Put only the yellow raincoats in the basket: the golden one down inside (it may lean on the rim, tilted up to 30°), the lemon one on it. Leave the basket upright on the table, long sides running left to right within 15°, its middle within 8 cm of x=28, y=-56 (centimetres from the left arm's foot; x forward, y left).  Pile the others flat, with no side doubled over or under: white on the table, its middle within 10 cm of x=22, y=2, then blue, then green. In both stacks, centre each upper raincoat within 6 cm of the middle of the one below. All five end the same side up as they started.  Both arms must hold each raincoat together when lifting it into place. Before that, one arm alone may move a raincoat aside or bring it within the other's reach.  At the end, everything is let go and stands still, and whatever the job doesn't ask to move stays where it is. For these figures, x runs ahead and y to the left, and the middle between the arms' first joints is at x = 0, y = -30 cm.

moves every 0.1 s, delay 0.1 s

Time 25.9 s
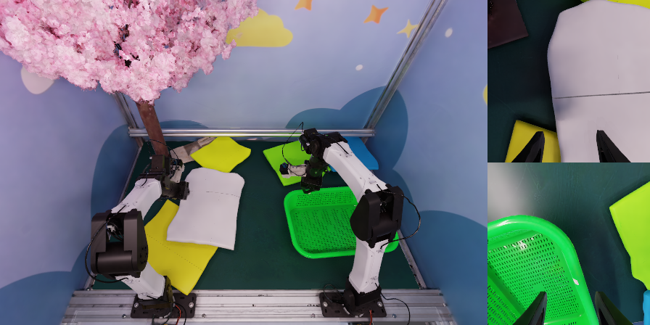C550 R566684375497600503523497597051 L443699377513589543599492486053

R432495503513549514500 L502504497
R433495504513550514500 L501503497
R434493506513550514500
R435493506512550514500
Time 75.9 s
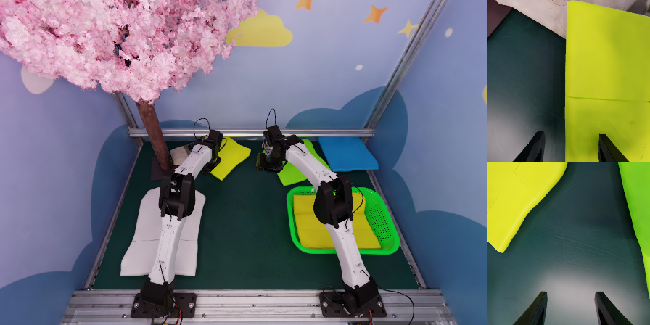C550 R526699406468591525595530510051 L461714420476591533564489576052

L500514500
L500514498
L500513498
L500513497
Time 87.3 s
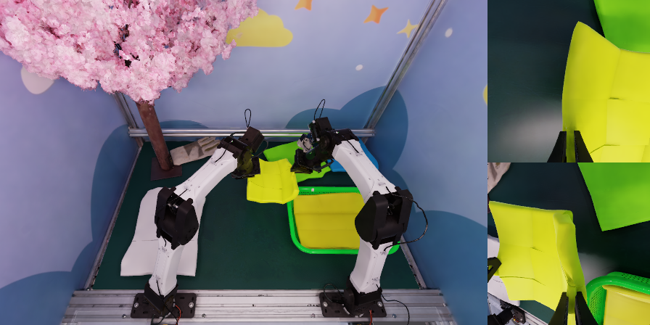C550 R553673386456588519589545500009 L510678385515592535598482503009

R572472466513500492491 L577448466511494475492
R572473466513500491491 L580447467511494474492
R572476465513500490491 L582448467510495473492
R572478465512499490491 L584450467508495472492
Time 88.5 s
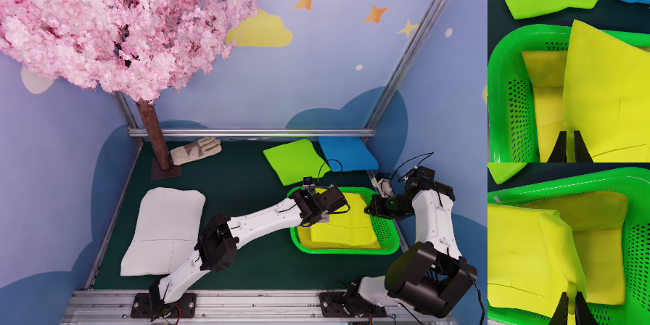C550 R614682346476591532596527497009 L567688349525584548597475492009

R513518525531497491492 L508502511521491502492
R514514528529498491492 L506503513520491501492
R515508530523499490492 L506502515514492497492
R516504531519500490491 L508500516510492494492
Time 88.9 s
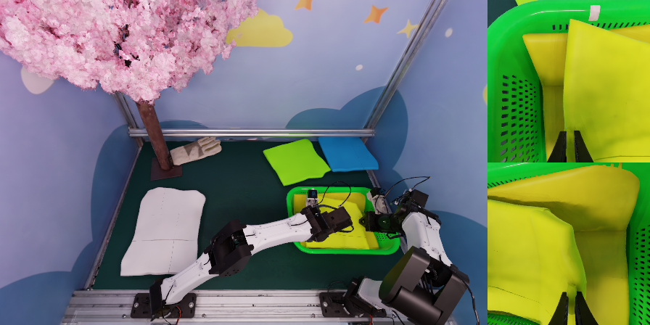C550 R615698345478587544597523503009 L565701349510579560599495491009

R515500530512501492491 L511495514503493489492
R515501528505502493491 L512494512497493487492
R513495525502503495492 L513490508493494484492
R512489522502504496492 L514490506491495484492
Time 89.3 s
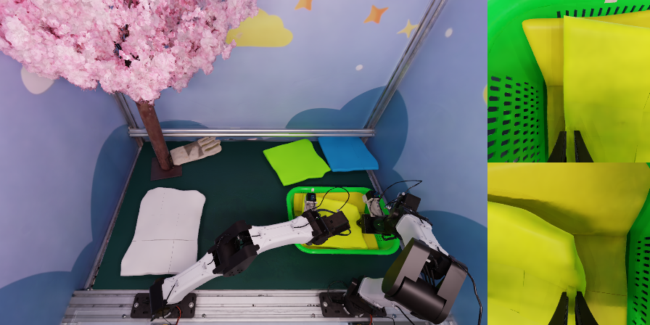C550 R617706348482588543598518506009 L564706351505579562600500492009

R511482520504504497519 L514488505494495485520
R510480518506504497519 L514485504496495486520
R509480517507504498516 L514482503499495487516
R505484512506503499500 L514477506501494487500
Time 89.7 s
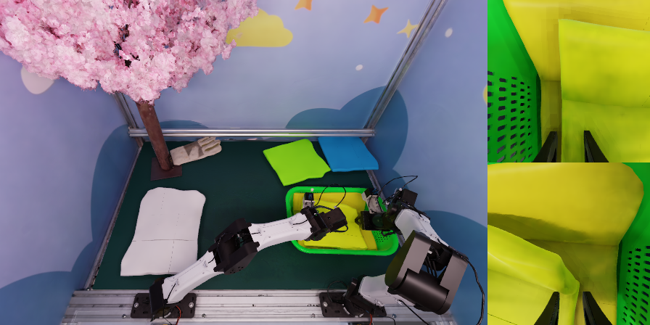C550 R618706350484590541599516504026 L564709351507583555600497492027

R503485509505502499500 L514474509503493486500
R503486509505502499500 L514474509503493486500
R502487508505501499500 L514475509503494487500
R501489506504501499500 L513476509504495488500
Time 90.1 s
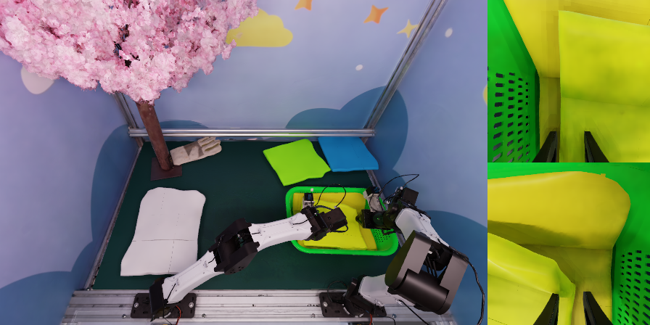C550 R620705352486589543599515502027 L565709350507584554600495494028

R500491504503500500500 L510480508503496491500
R500494503 L506486506503498494500
R499498501 L504488504502499495500
R498500499 L502492502
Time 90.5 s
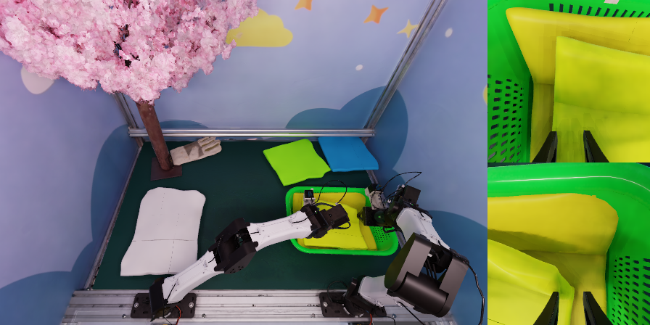C550 R620702353487588546599513502027 L567706352511583555599488498028

R498501499 L499493501
R498501498 L497494500
R499501498 L497495499
R499502498 L498496499
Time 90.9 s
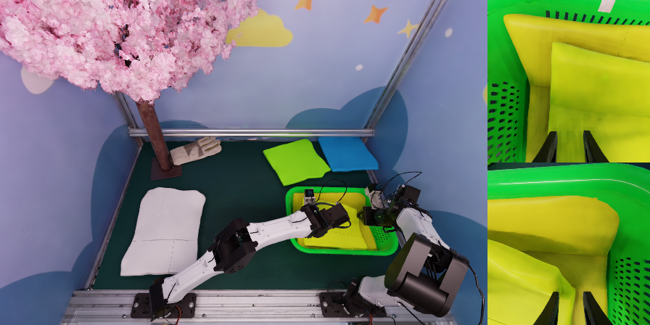C550 R620702354486587547599514503027 L568705352513582556599486498028

R499502498 L498499500
R499502498 L498501500
R500502498 L499502500
R499502498
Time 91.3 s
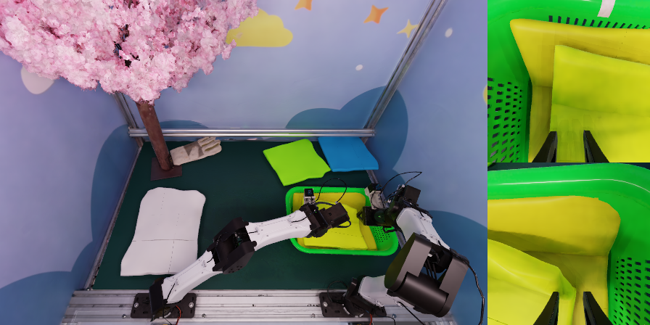C550 R620702354486587547599514503027 L568704352513582556599486498028

R499501499
R499495499 L500494500501500500500
R500489499 L500488500502500499500
R501471500 L500470500503500496500
R502453502 L500452500505500493500
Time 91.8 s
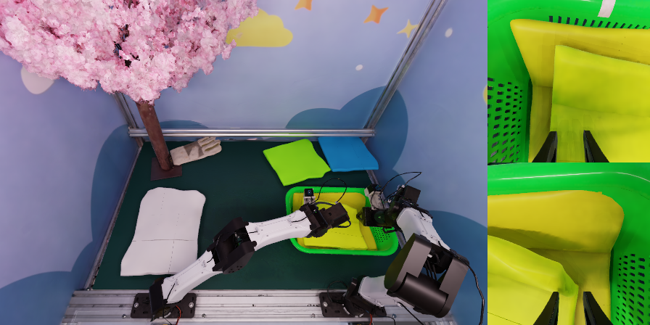C550 R619701353485588545599515502027 L568704352513582556599485498028

R500441505501502499500 L495437501506500491500
R495441505499504500500 L491431503507501490500
R486461511495510503525 L474446507505501493525
R479481518491516505525 L459466513503501497525
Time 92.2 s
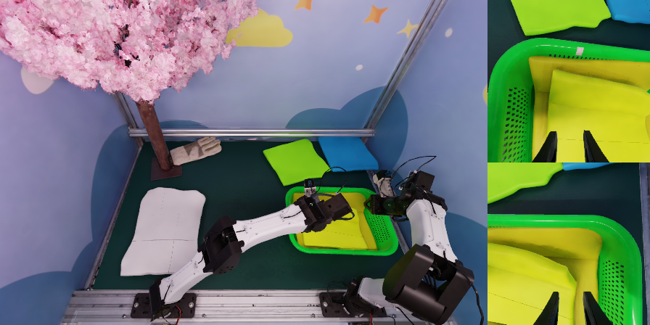C550 R620682357488586550599513502033 L566685352522577560597475496034

R473503530489525507513 L443489520500502501513
R474516541487533508500 L438500523499503502500
R474518552488541507500 L437504522497505502500
R477513561490545505500 L440502521497507501500
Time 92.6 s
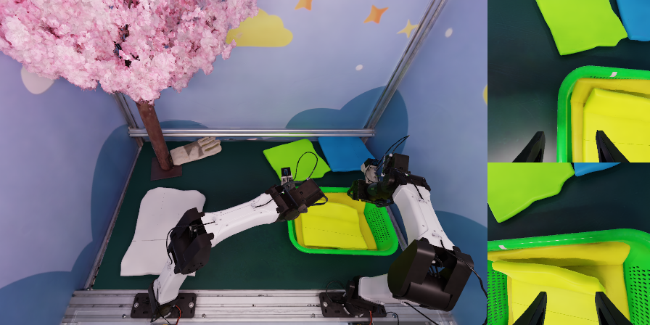C550 R607681365488590541597520485051 L543679359518577561598479499052

R477506566492548504500 L443501520497508501500
R478504567493549503500 L442502520497509501500
R478514561492549504500 L441504519497510502500
R477524554490548504500 L441505519497510502500
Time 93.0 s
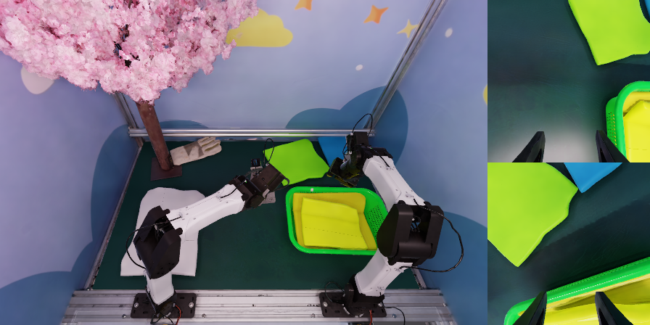C550 R594683387495593536583523449051 L518679367515580558598482499052

R478538546489545503500 L441505519496511502500
R479547542488542502500 L442505519496511502500
R485546531490535501500 L441506518496511503500
R490541524491530500500 L441507517496512503500
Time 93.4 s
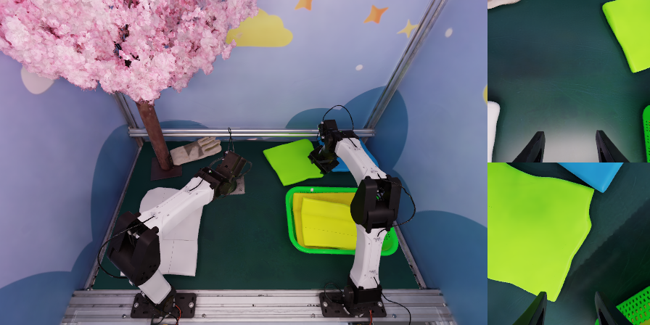C550 R583693405501596527556522420051 L493679374513583555599485499052

R499527510493521498500 L441507517496512503500
R504515505496514497500 L441508517495513503500
R506510498497509495500 L447509514495513503500
R507508499497506495500 L454508513495513502500
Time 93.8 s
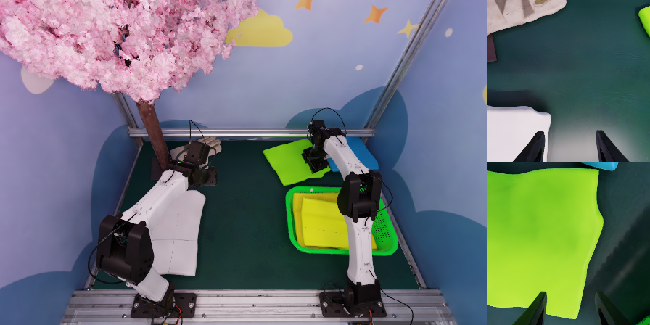C550 R580700409502598521540519410051 L468680381510585552599490497052

R506508500498504495500 L472506512496512501500
R506509501498502495500 L486505512497511500500
R506512500498502494500 L500507508498509499500
R506512500498501494500 L507507505498508498500
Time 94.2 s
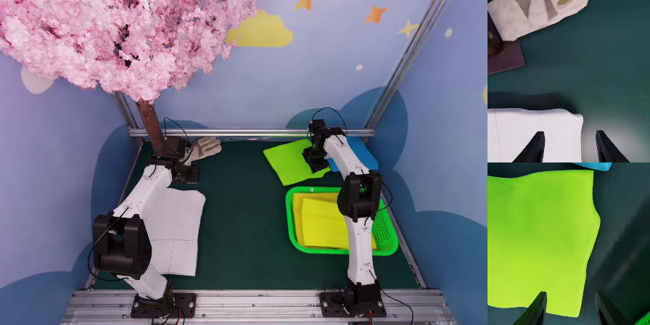C550 R580699409502598521537519409051 L454680384509587549600494492052

R505511500498501495500 L509506505498506497500
R503508500499501497500 L508506505498504497500
R502503500 L508506506498503497500
L507506507499503497500
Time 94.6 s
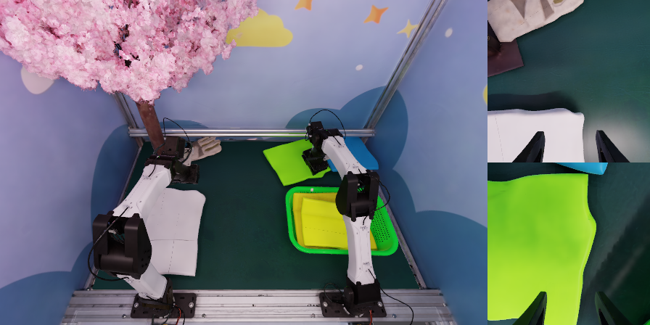C550 R582702409507598519537515408051 L454680384511587548599494489052

L506505506499502497500
L505502503
L503498503
L501497503
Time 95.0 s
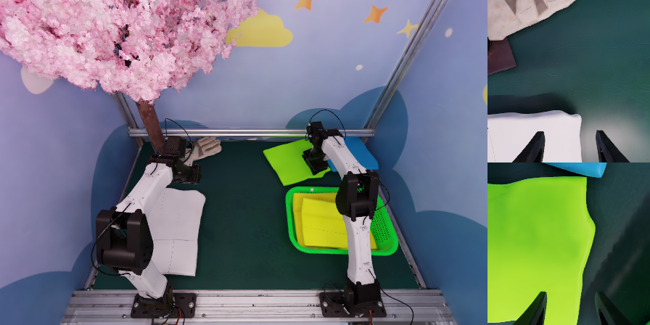C550 R582702409507598519536515408051 L456682385514588546599491487052

L500498502
hold
hold
R499498500
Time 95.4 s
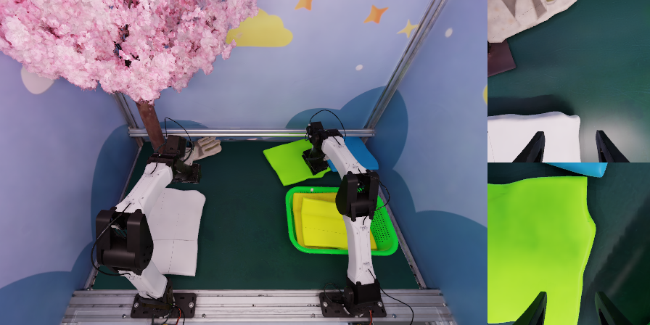C550 R582702409507598519536515408051 L456682385514587547599491487052

R499501499499500500500
R498504498
R496513496497500499500
R495522494495501498500
R495528494495502498500
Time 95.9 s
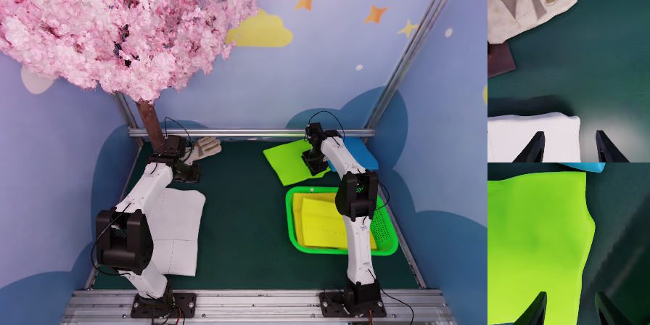C550 R581703409507598518537515408051 L456682385514587547599491487052

R497534494495502498500
R500537495495502498500
R502534498496502498500
R502528501498501498500
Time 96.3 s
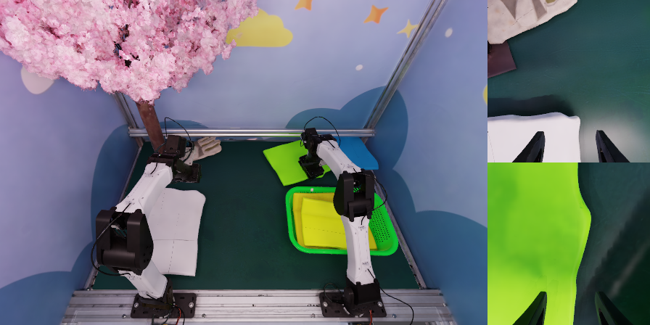C550 R579710406509599514536510407051 L456682385514587547599491487052

R502523502
R502519501
R502517500
R502515499
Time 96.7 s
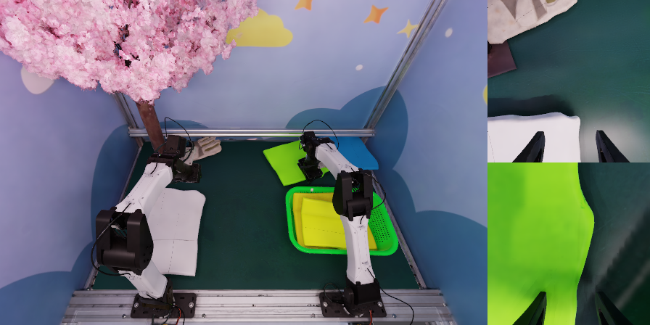C550 R579714407509599515535510407051 L456682385514587547599491487052

R502513498
R502513498497500499500
R502513497497500499500
R502513497497500499460
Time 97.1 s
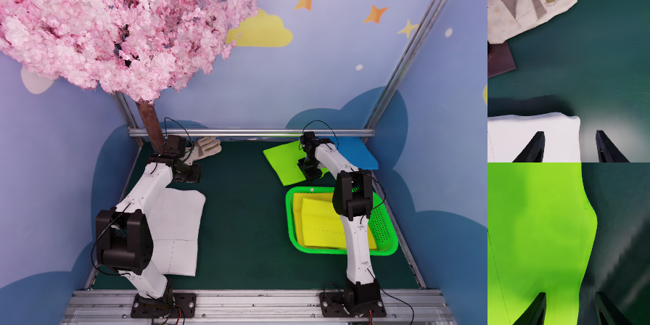C550 R579715407509598515535511407051 L456682385514587547599491487052

R502512497497500499460
R502512495496500499466
R502512493495500499487
R501511495496500500491
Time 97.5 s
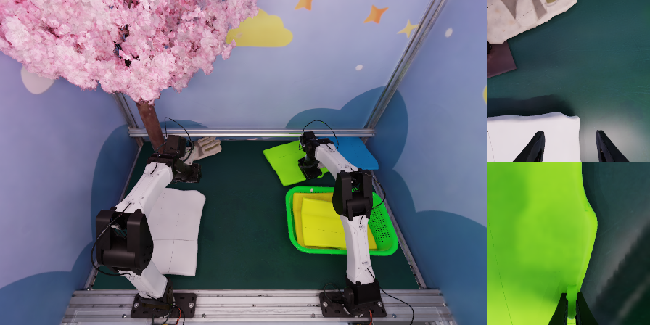C550 R580715408510598516535512407009 L456682385514587547599491487052

R501510496497500500491
R501510496497500500491
R501510496497500500491
R501510496497500500491
R501510496497500500491
R501510496497500500491
R501510496497500500491
R501510496497500499491
R501510496497500500491
R501510496497500500491
R501510496497500500491
R501510496497500500491
R501510496497500500491
R501510496497500500491
R501510496497500500491
R500506497
R500503499499500500491
R498493502502499501491
R496483506505499502491
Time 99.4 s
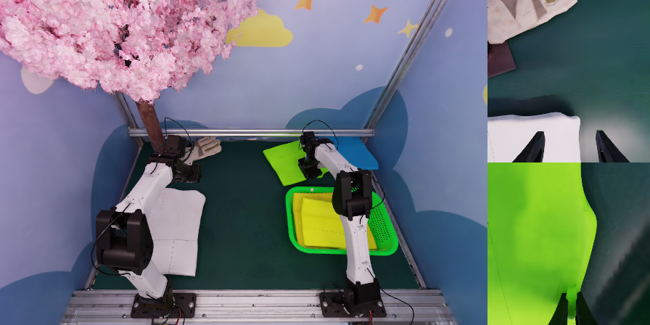C550 R580715408510598516535512407009 L456682385514587547599491487052

R485475508507496503491
R474467509508492503491
R453465507508484504491
R434464505508476505491
R424466503508467506491
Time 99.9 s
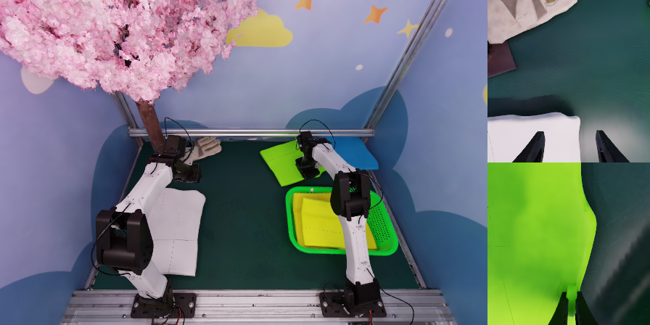C550 R577714408510598517537512408009 L456682385514587547599491487052

R423470501508463507491
R430474501507459509491
R434474502508457510491
R436474503509456511491
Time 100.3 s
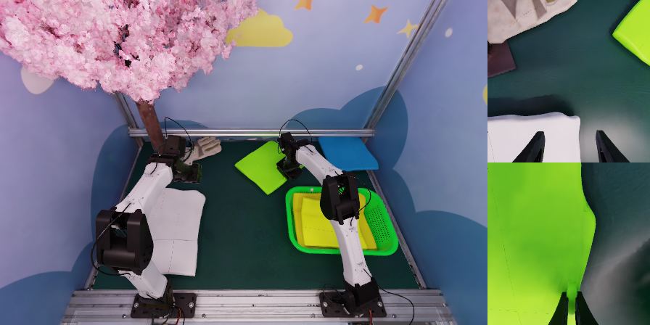C550 R555712405501598519564514425009 L456682385514587547599491487052

R434474501509454511491
R436474489508454509491
R438474477507454507491
R449474457505458504491
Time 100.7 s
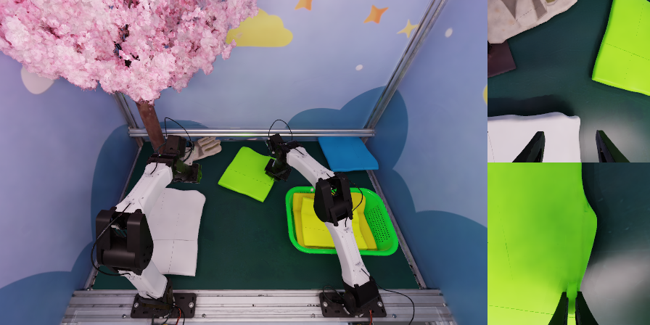C550 R538713402488598518590518460009 L456682385514587547599491487052

R459471443504463502491
R470464432504472503491
R475465427504478504491
R481464430506486506491
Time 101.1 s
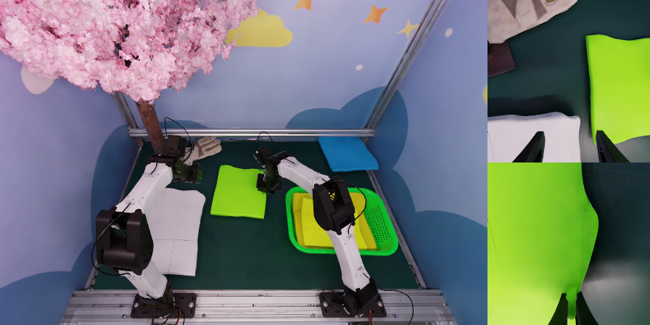C550 R530715387487599511598514488009 L456682385514587547599491487052

R486464435507492508491
R488465439508497509491
R487467441509500509491
R489473453509501506491
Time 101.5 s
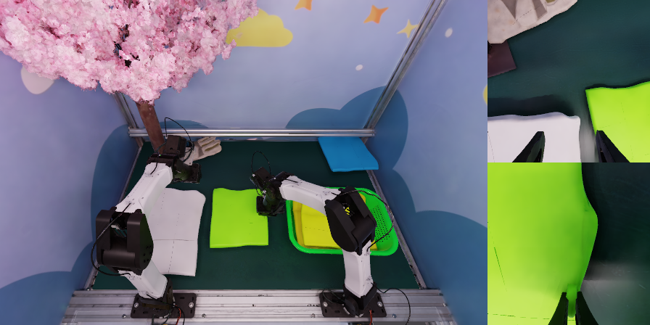C550 R529713357489599506599511501009 L456682385514587547599491487052

R491480463508501503491
R495488483507502499491
R500495494507502496491
R501493502506502497491
